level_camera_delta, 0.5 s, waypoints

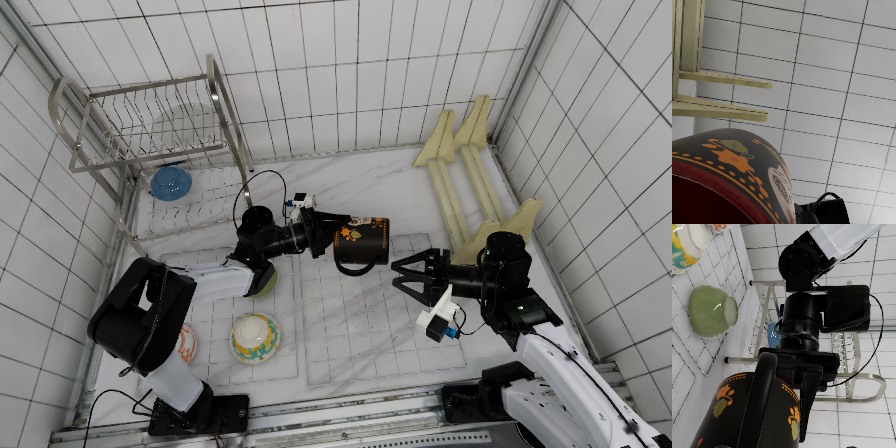R 99 628 299, -97 15 20, -13 -98 14, 52. L 2 649 431, 95 0 31, -5 -99 15, 9. Camera 864, -2 83 55, 100 3 0

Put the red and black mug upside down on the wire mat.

R500500500500500500499 L501463493515501488491
